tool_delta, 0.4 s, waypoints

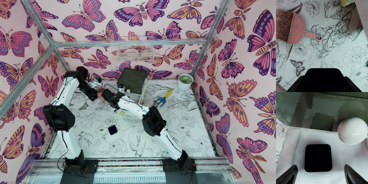R -128 759 547, 15 71 69, 98 -4 -18, 78. L -341 712 553, 16 97 19, 75 0 -66, 59. Camera 895, -2 78 63, 100 2 0

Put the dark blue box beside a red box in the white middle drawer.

R483483426517486489501 L500500499500500500496
